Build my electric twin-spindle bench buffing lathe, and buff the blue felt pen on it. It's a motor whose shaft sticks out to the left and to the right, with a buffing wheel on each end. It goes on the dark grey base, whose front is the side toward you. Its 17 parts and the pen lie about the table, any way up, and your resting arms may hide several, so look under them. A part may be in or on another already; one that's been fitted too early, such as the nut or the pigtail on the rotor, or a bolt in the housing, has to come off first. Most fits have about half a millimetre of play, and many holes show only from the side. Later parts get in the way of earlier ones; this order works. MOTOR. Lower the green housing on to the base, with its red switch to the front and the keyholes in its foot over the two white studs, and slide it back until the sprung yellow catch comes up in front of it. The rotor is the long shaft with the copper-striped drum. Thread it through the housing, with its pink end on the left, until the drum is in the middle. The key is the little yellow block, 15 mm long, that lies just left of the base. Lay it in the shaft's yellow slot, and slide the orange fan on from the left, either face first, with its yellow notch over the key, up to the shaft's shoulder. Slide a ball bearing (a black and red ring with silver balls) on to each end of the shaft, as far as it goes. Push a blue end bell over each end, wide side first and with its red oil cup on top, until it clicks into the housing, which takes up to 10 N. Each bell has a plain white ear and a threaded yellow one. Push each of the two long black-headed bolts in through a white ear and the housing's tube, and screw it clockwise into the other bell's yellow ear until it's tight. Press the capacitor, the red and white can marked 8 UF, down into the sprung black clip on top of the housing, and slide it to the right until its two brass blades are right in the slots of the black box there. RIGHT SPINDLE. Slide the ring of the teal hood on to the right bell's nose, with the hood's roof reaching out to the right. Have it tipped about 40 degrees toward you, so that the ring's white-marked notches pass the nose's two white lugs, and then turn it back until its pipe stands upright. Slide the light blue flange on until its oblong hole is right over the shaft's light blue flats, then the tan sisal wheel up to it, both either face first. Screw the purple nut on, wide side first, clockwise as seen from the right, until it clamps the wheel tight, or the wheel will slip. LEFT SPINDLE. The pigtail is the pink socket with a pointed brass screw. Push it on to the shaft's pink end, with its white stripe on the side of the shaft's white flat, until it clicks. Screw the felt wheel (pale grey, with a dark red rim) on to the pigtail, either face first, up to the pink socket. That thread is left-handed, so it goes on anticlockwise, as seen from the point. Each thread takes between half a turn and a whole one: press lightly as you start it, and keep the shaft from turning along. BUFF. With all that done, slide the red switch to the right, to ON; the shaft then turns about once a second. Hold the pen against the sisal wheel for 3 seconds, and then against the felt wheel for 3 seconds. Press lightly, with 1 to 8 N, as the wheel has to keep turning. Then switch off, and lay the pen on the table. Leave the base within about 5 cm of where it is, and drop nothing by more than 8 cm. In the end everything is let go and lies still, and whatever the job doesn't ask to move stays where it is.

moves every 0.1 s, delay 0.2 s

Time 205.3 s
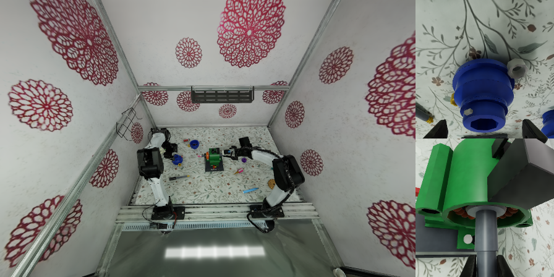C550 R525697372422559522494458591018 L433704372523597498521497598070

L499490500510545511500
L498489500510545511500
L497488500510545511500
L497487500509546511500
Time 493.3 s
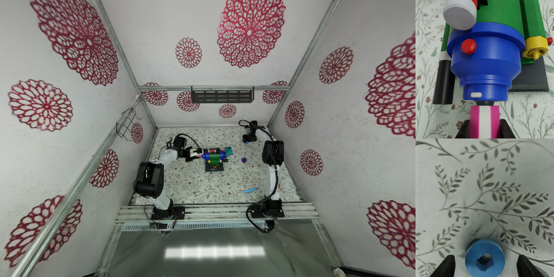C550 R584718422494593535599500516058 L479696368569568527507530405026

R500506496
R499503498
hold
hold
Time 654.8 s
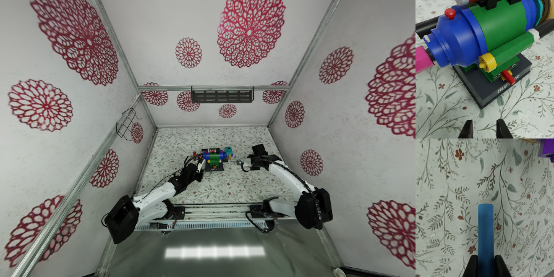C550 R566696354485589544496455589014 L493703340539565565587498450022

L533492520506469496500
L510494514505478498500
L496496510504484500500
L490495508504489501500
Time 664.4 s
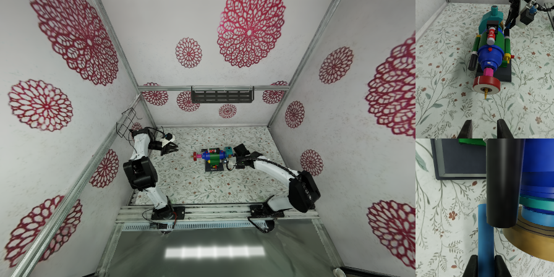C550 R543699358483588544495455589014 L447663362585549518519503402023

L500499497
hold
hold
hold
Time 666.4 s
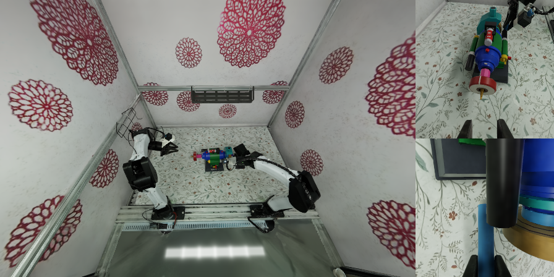C550 R543699358483588544495455589014 L447663361585549518520501402023

hold
hold
hold
hold
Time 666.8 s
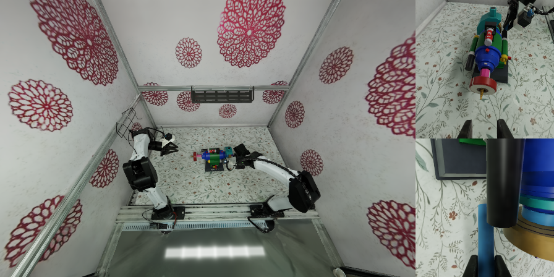C550 R543699358483588544495455589014 L447663361585549518520501402023

hold
hold
hold
hold
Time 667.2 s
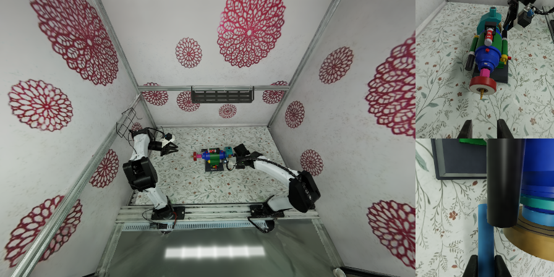C550 R543699358483588544495455589014 L447663361585549518520501402023

hold
hold
hold
hold
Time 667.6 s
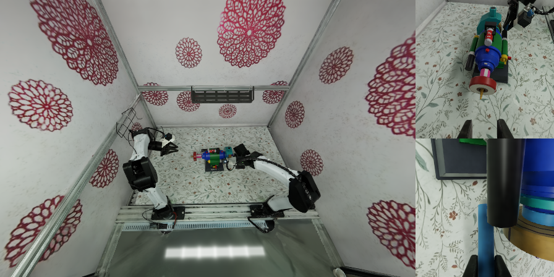C550 R543699358483588544495455589014 L447663361585549518520501402023

R500498504
R500496508
R500493512501501500490
R499491516
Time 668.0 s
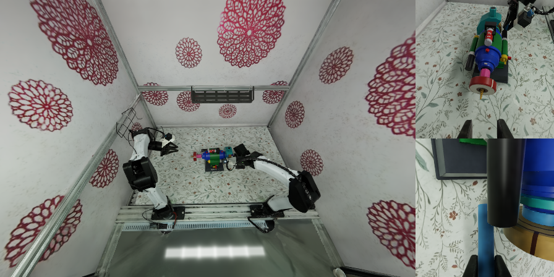C550 R544699358483588544495455589014 L447663361585549518520501402023

R498491514
R498493510
R498495507
R498494508
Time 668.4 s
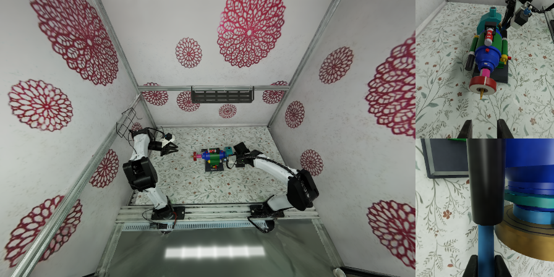C550 R544698360484589544497455589014 L447663361585549518520501402023

R498494508
R498495507
R497494507504500501490
R497494506504500502490
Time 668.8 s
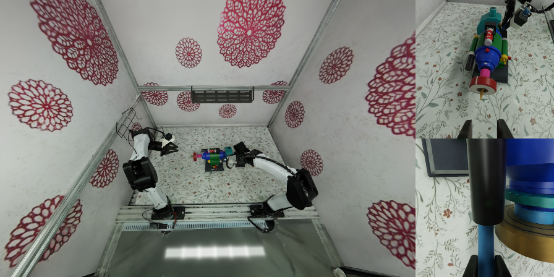C550 R544698361485589543496456590014 L447663361585549518520501402023

R497494506504500502490
R497494505503500502490
R497495505503500502490
R497495505503500502490
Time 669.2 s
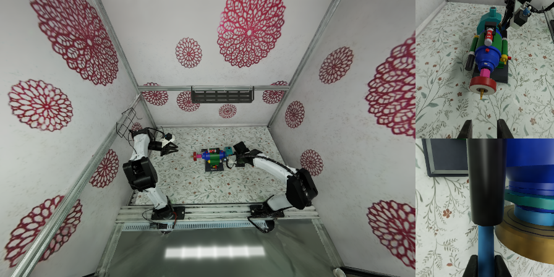C550 R544698361484589543495456590014 L447663361585549518520501402023

R498495505503500502490
R498495505503501501490
R498495505503501501490
R498495505503501501490
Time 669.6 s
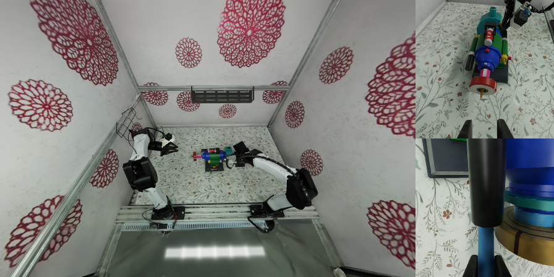C550 R544698361484589543495456590014 L447663361585549518520501402023

R498495505503501501490
R498495504503501501490
R498495504503501501490
R498495504503501502490
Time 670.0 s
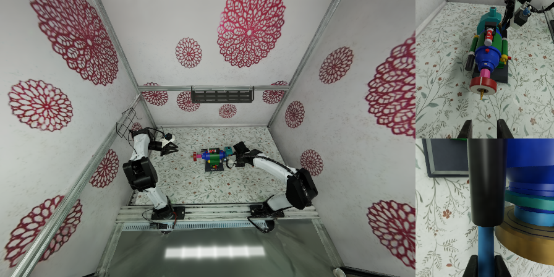C550 R544698361484589543495456590014 L447663361585549518520501402023

R498495504503500502490
R498496504
R498496504
R498496504
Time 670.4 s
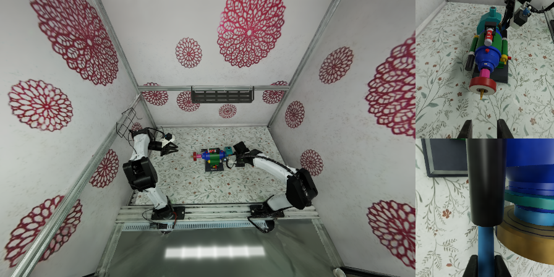C550 R544698361484589543495456590014 L447663361585549518520501402023

R498496504
R498496504
R499496504
R499496504
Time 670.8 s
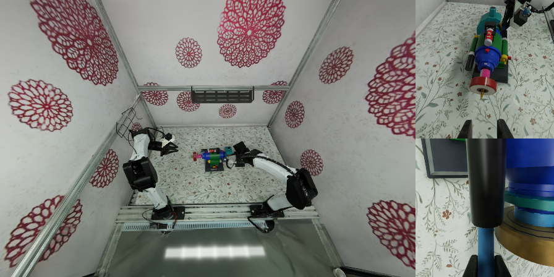C550 R544698361484589543495456590014 L447663361585549518520501402023

R500498502
R501499500
hold
R500498500
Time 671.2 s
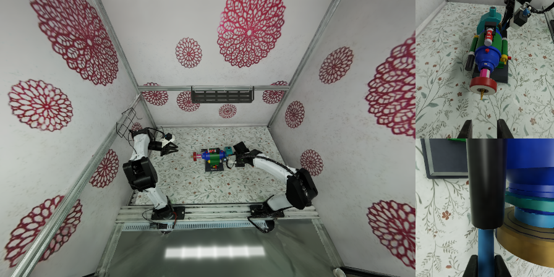C550 R544698361483588544495455589014 L447663361585549518520501402023

hold
R500498499
R500498499
R500498499
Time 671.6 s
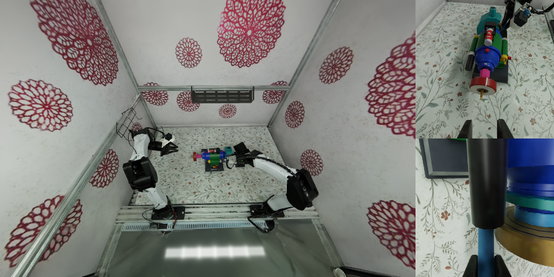C550 R544698361483588544496454589014 L447663361585549518520501402023

R500498499
hold
hold
hold
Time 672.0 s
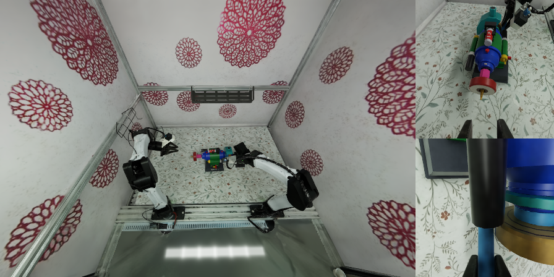C550 R544698361483588545496454589014 L447663361585549518520501402023

hold
hold
hold
hold
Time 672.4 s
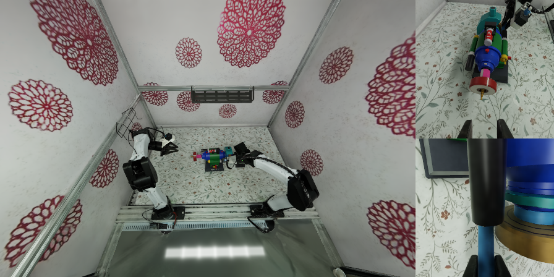C550 R544698361483588545496454589014 L447663361585549518520501402023

hold
hold
hold
hold
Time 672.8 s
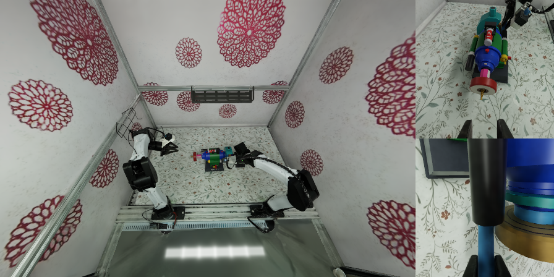C550 R544698361483588545496454589014 L447663361585549518520501402023

hold
hold
hold
hold
